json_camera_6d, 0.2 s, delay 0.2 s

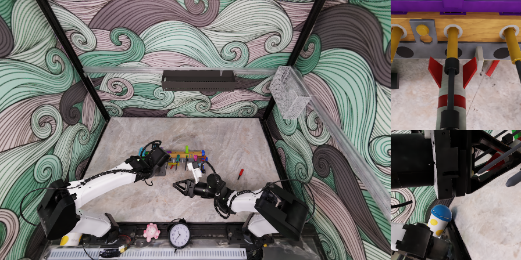R -83 243 750, -97 -10 23, 21 17 96, 35. L -185 188 844, 0 15 99, 100 0 1, 37. Camera 896, 1 -65 -76
{"right": {"position": [-0.083, 0.243, 0.750], "rotation": [0.135, -0.981, 0.140, 0.211, 0.167, 0.963], "gripper": 0.035}, "left": {"position": [-0.185, 0.188, 0.844], "rotation": [-0.004, -0.989, 0.149, 1.000, -0.003, 0.005], "gripper": 0.037}}

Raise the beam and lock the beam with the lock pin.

{"right": {"position": [-0.031, 0.241, 0.751], "rotation": [0.168, -0.976, 0.138, 0.310, 0.185, 0.933], "gripper": 0.036}, "left": {"position": [-0.186, 0.185, 0.820], "rotation": [-0.006, -0.989, 0.148, 1.000, -0.005, 0.005], "gripper": 0.037}}
